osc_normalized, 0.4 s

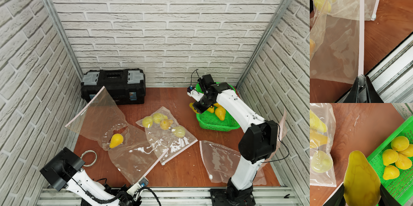R 414 -191 177, 35 4 -94, 62 -76 20, 49. L 36 156 52, 65 -23 -72, -62 -72 -32, 12. Camera -127 67 883, 63 -1 -78, -1 -100 0

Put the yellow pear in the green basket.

[0.110, -0.335, -0.073, 0.006, 0.008, -0.234, -0.01, 0.000, 0.000, 0.000, 0.000, 0.000, 0.000, 0.80]
